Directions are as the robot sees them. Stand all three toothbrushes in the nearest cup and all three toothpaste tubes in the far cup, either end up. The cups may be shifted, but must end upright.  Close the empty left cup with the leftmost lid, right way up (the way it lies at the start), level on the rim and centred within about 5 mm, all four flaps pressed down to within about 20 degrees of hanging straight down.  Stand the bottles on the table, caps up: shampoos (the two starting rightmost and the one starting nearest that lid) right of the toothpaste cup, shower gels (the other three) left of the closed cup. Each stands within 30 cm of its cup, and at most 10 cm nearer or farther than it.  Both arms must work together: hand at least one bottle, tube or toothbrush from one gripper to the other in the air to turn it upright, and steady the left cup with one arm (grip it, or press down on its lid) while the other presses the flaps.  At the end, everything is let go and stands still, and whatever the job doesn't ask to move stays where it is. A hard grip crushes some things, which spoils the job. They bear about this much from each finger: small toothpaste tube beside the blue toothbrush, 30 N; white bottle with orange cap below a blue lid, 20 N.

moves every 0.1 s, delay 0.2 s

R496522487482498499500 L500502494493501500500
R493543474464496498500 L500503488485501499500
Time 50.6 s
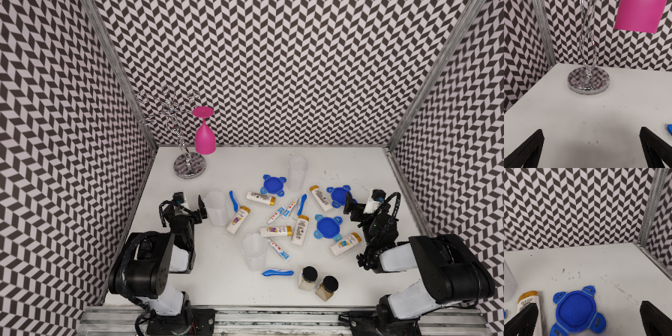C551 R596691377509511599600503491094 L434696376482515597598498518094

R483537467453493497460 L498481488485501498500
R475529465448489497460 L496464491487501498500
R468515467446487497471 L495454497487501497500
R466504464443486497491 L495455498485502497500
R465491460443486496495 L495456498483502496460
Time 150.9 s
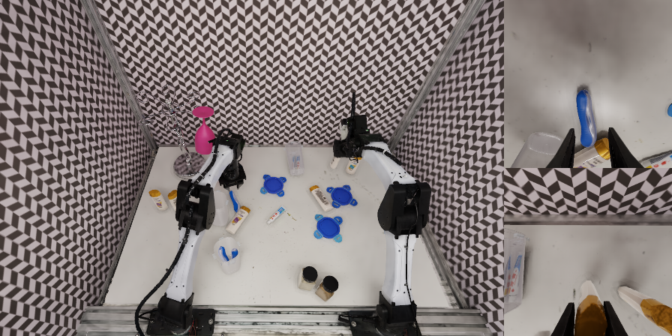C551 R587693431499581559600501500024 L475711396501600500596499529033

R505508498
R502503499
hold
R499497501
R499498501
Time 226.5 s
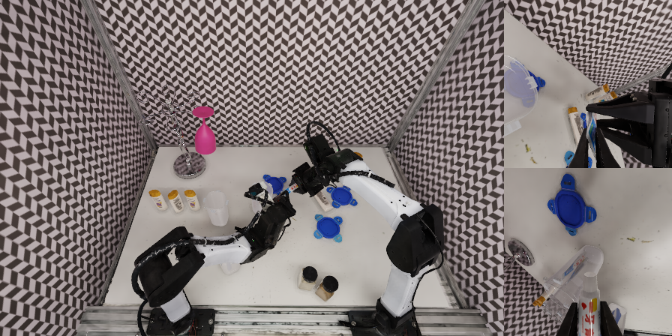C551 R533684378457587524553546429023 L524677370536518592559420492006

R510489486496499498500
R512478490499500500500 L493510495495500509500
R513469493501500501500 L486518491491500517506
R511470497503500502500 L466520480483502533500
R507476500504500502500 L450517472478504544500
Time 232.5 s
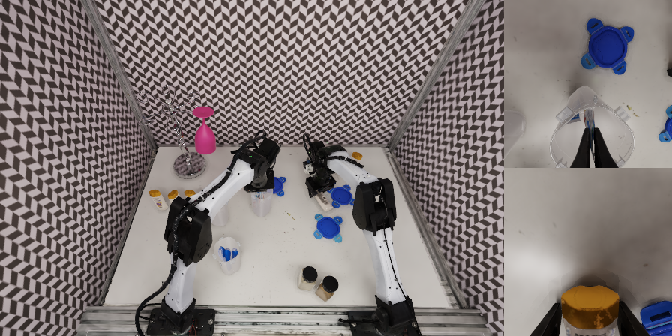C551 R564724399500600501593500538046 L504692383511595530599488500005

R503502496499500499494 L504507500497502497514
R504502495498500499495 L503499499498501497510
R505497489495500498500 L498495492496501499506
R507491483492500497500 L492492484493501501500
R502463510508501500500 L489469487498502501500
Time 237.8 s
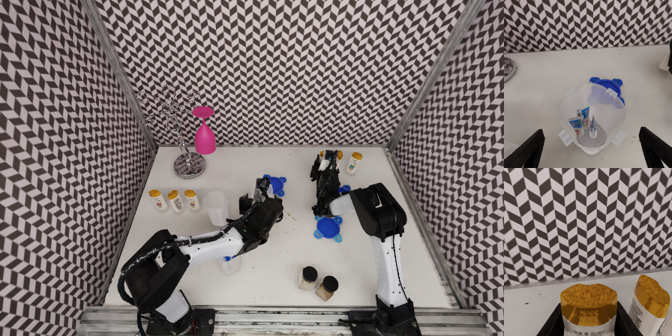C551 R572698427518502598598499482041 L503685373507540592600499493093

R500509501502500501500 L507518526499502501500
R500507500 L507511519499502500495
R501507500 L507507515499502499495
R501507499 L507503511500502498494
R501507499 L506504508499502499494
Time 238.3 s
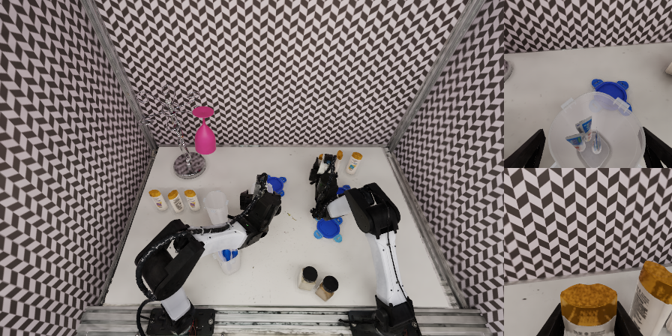C551 R572701428518500598598501482041 L503691380506541591600501493089

R501497496501501500521 L506505507499502499494
R502488493504501501521 L505505507499502500494
R495477477506498501513 L505505506499502500494
R488468461507494502500 L504506506499502500494
R481459441505484500500 L502505503497501501495
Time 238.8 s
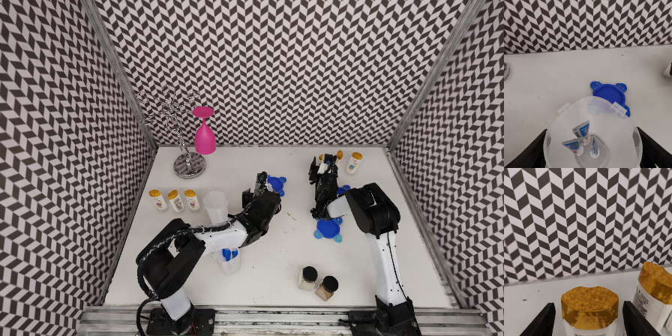C551 R572701426518499598598501482061 L504691381506540591600500493080

R476443432507476499500 L499503499496501502495
R476446425505469498500 L499493496496501503507
R474459424503465497500 L498483496496501503500
R467479427499460495532 L506474501498503501500
R461493431496457494532 L513466507500505499500
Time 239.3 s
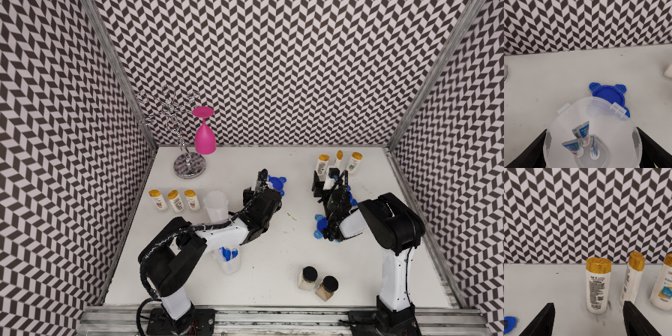C551 R566692400492502600600499508061 L504690383507543590600502492080

R455500439495454495516 L524467519502508497500
R451505443495453495500 L532473528502509497500
R448507446495451496500 L538487533500510499500
R448508445495450497500 L540500534498511502500
R453503448496454499500 L540503532498512502500
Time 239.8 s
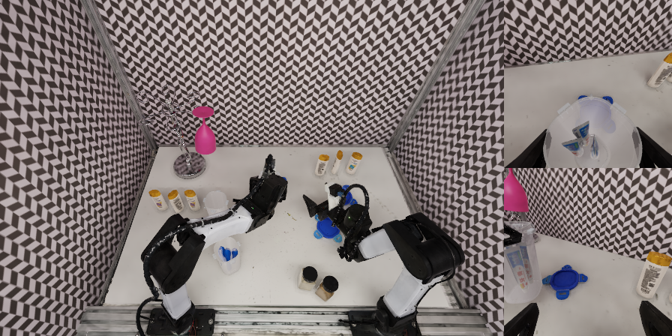C551 R549691379443508581582498558093 L514681391515542589599499484080

R457496452498457500500 L540499533499512501500
R464491463501465501500 L540495534500512501500
R470490470502471502500 L541493535500512500500
R479495477501480501500 L541494534500512500500
R486500483500486500500 L541495533500512501500
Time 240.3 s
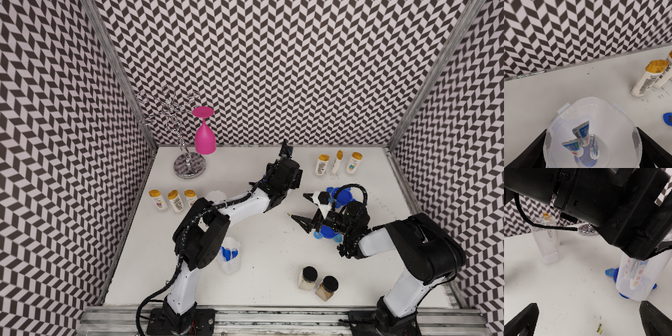C551 R534691366412509546547501589093 L531684406526545585595500470080

R493503489499492499500 L537494532503510499500
R496503493500495499500 L534491531505508497500
R497502494500497499500 L522499521505506497500
R498502495 L513506513504503498500
R498502496 L505512505503502499500
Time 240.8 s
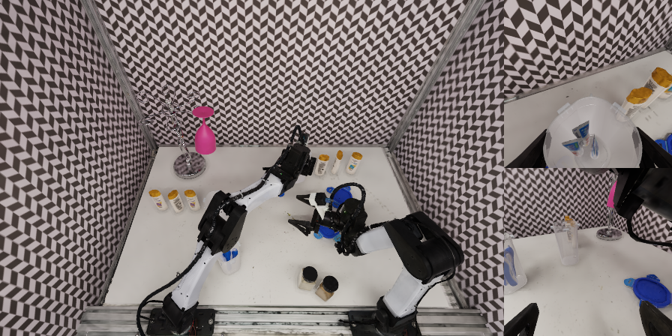C551 R531691363408508537537502593093 L545684419537543583591499460080

R499501497 L504512504503501498500
R499501497 L503512502503501498500
L502514501
L501512501502500499500
L500510501
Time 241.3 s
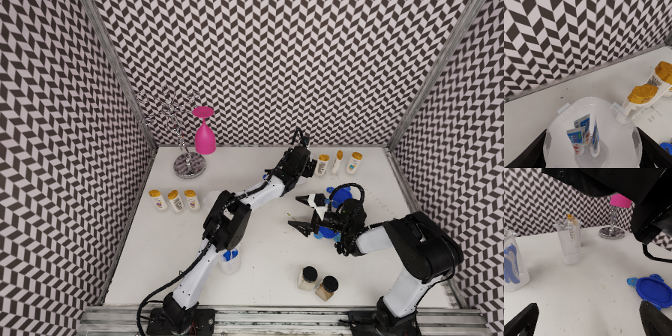C551 R530691362407509535536501593093 L546690420538543582591500458080

L500510500
L500510500
L500510499499500500514
L500510499499500500514
L497497496500500500509
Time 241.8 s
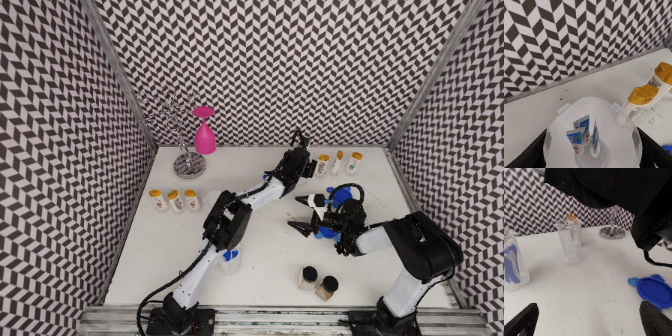C551 R530691362407509535536501593093 L546690420538541583591500458084

L495484493501500499500
L489469482500499499500
L484450473500499498500
L472436459497498499500
L461430450494497500500
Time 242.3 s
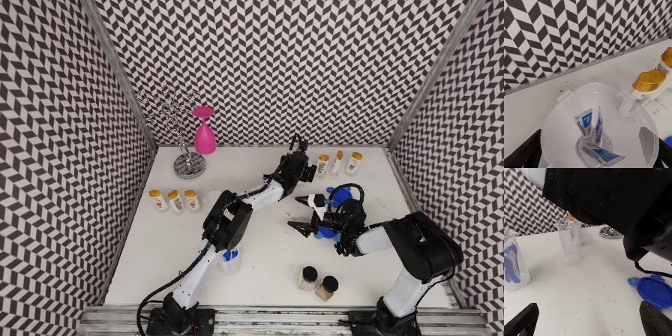C551 R530691362407510535536501593093 L543695417537546581591501458093

R501498501 L454458447487495503500
L451494448479494507500
L455533462473492510500
L458557474468490512500
L464568490468489511500
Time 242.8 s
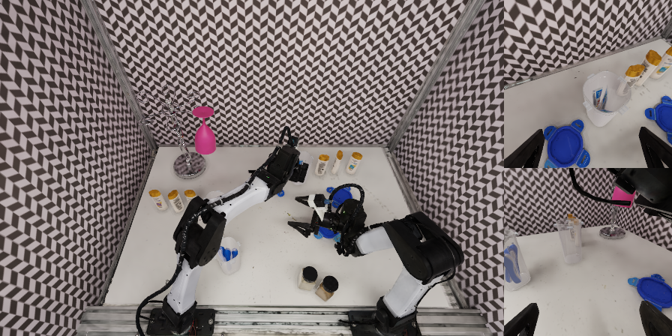C551 R530691362407509535536501593093 L529680401532556576592499461093

L469573504469487510500
L479565510474489508500
L485553508479490506500
L491530504486493503500
L496511504492495500500
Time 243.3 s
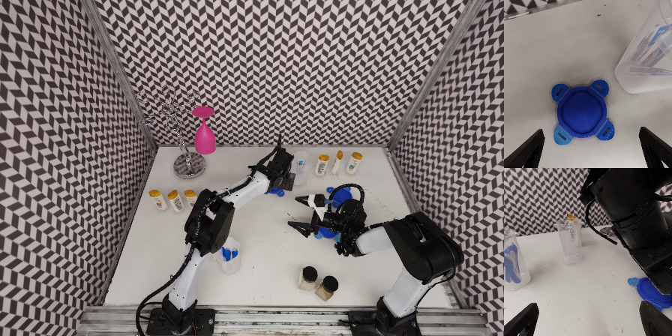C551 R530691362407509535536501593093 L519708405514581556597501474093

L498499501495496499500
L498494499497497499500
L498495496497498500500
L497497495497498501500
L497497495497498501500
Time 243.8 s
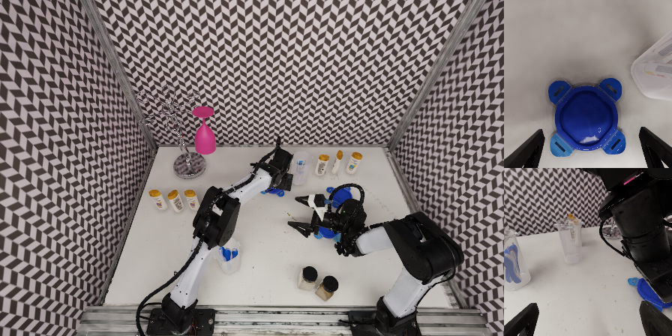C551 R530691362407509535535501593093 L519712407513584553597500477093

L498496496497498501500
L498497497
L498499497
L498502497
L499502498
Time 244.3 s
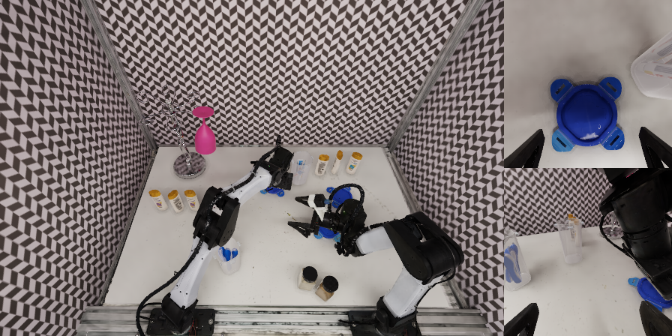C551 R530691362407509535535501594093 L518710406512585551598499479093

hold
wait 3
L503501505502500498500
L504503509504500497500
L503514510503500498500
L500525510
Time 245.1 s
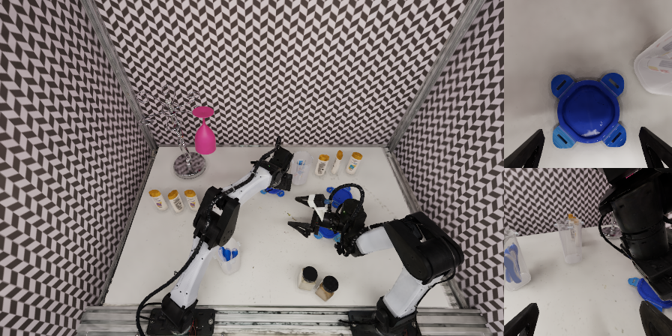C551 R530691362407509535535501594093 L518711406511585551598500479093

L498532507500499500500
L496532505
L496524503499499501500
L496516503
L497509502
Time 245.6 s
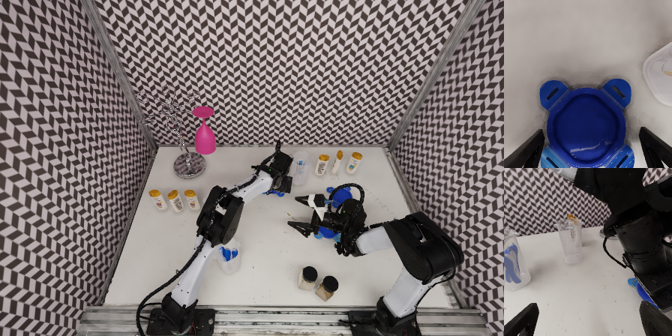C551 R530691362407509535535501594093 L519720408511585551598500480093

L497507501
L496507501
L496507500
L496507500
L495507500
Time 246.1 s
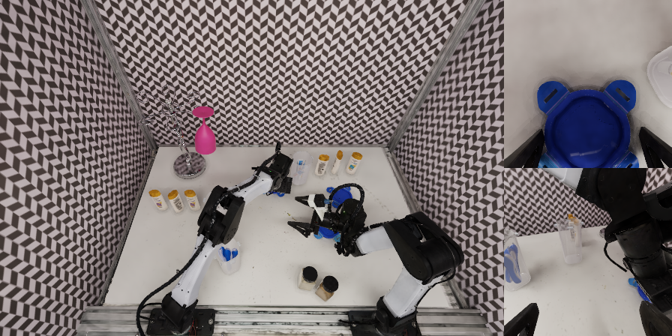C551 R530691362407509535535501594093 L519721409511585552598499480093

L496506500
L497504500
hold
hold
hold
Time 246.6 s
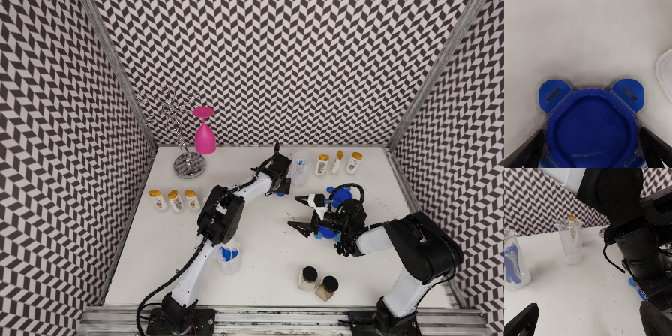C551 R530691362407509535535501594093 L518722409511585552598499481093

hold
L500501499499501501485
L500501499499501501485
L500501499499501500491
L500501499499500500493
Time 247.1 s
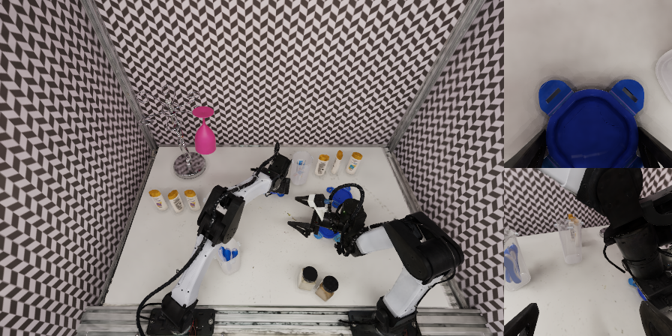C551 R530691362407509535535501594093 L518722409511585552598499481085

L500501499499500500493
L500501499499500500493
L499501498499501501490
L498501496498501501490
L496494493497501502490
L494486490495501503490
L492462488496504503490
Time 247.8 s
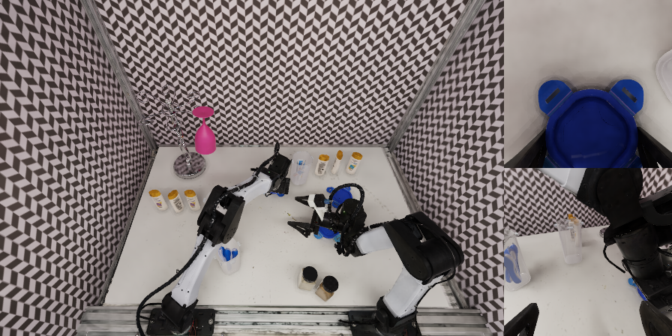C551 R530691362407509535535501594093 L518722409511585552598499481085

L491439486498507501490
L480424478499512501490
L470409472500516501490
R499498499501500500500 L460407465500519500490
R499496499502499501500 L454419458497520502490
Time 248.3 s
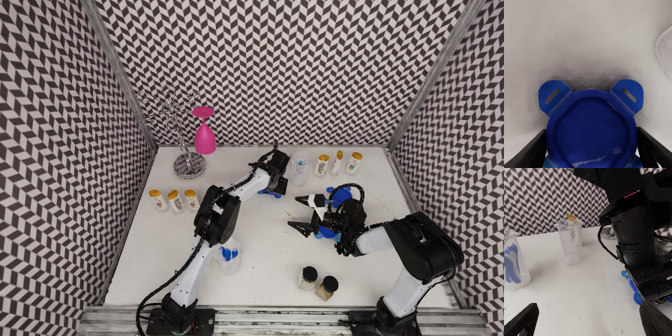C551 R530691362407509535535501594093 L512711403510589543596502473085

R491492499503495504500 L453434455496521502490
R484489500505491507500 L455443453495523502490
R463500504501482509500 L457447452497525500490
R446517506495474509500 L457446452500526498490
R433530508491468507500 L456451450504527496490
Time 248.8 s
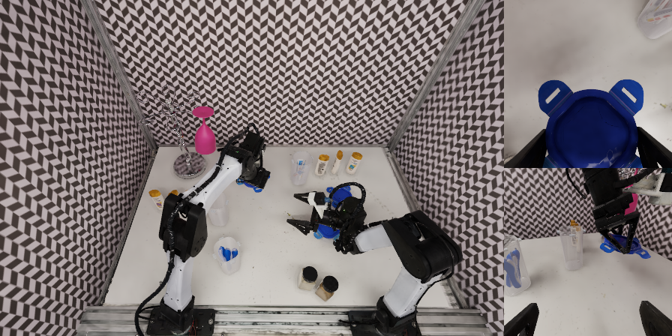C551 R526687364404502529529497596093 L492686391517592536588502453085

R431532508490466506500 L455457450506528495490
R431529509491465504500 L454471447507530495490
R432529509491465502500 L454481446508531494490
R438528508493469499500 L453491448509529494490
R444530507493472497500 L452495453511527494490
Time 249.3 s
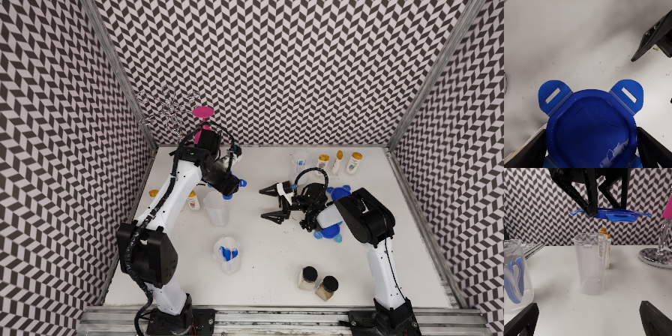C551 R497695373401493487487501599093 L469675374530590532574500432085

R457529504494479496500 L463502468511519494490
R466528504495484496500 L473509480510512495490
R480528500494490495500 L493511486506509496490
R488526500493494495500 L505509490505508496490
R495526498492497494500 L510498495506507497490
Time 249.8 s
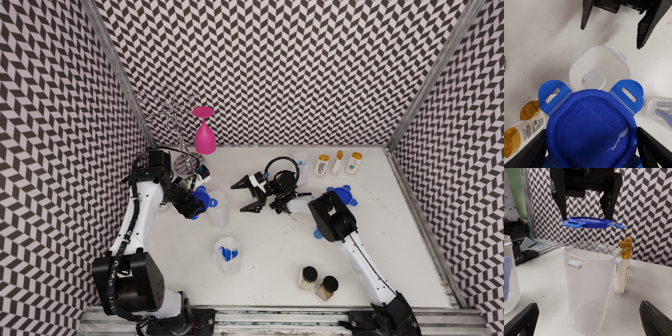C551 R478696377409492460461493592093 L449682361538588529564498423085

R496525498492499495500 L508491498506505497490
R497526498492500495500 L507487500507503497490
R497525498493500496500 L507486500507503497490
R497525498493500496500 L507486499506502497490
R497524498493500496500 L507487499506502497490
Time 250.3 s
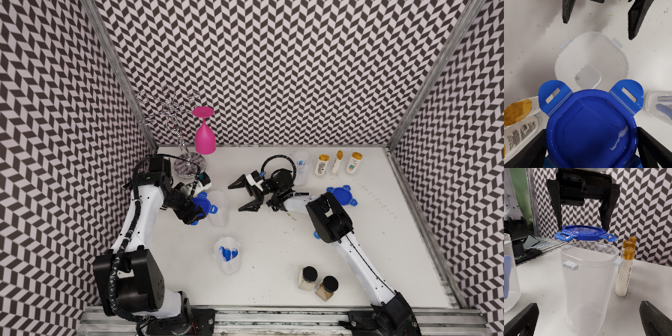C551 R478696377409493458459495591093 L450685361539588527561497421085

R497522498494500496500 L506489498505502498490
R497516498495500497500 L504493499503502498490
R498508499497500499500 L503498499
R500503500 L501501500
L500502500
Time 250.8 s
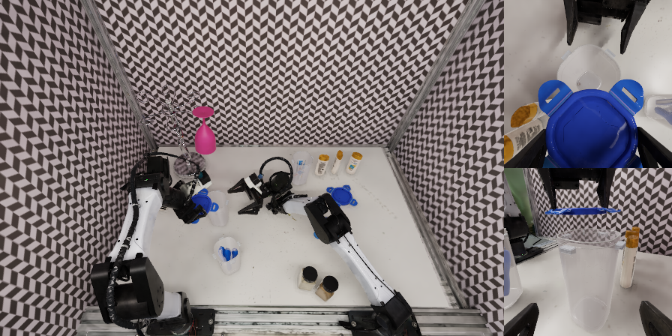C551 R477702376410494458458502591093 L451681360542585531559500419085

R500496501 L500502500
R500493502502501502500 L500502500
R500494502 L500502500
R500494502 L500502500
R500495502 L500502500
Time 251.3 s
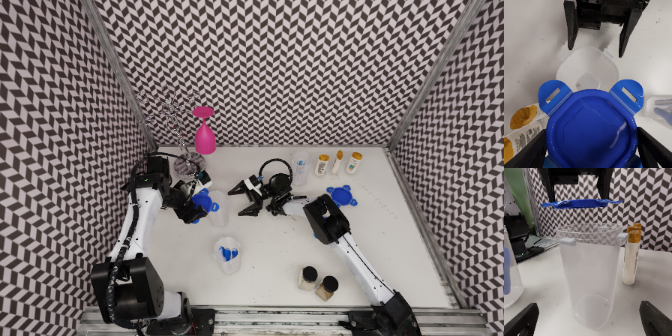C551 R477704376409494458458503591093 L452681360543585531559500419085

R500496501 L500502500
R500497501 L499502500
R500498501
hold
hold
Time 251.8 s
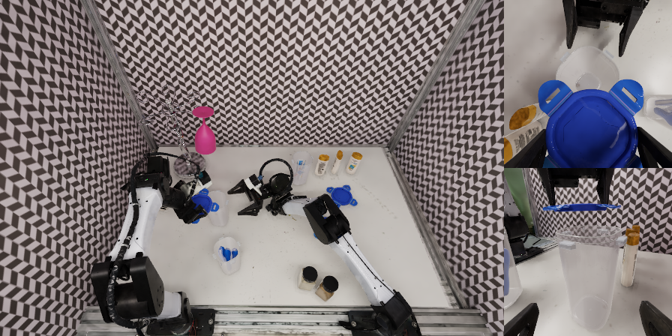C551 R477703376409493458458502591093 L452682360543585531559500419085

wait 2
L500501502498497502490
L501502504497494503490
L508503511495493506490
L514502517494492508490
L520499525496493509490
L521496528498493509504
L517496525501495507490
